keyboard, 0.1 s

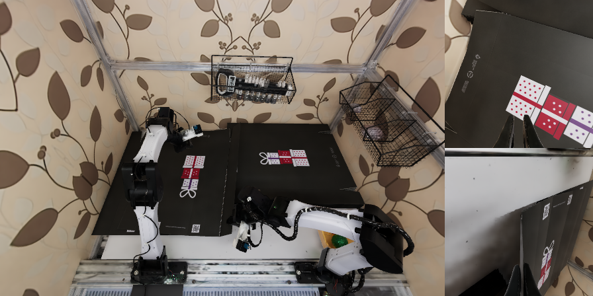R 35 783 282, -64 77 7, -76 -64 8, 2. L -144 722 617, 48 82 33, 31 19 -93, 9. Camera 885, 1 77 64, 100 -1 0

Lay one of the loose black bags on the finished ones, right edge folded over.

R> a6 f4 w7 x2 L> x1
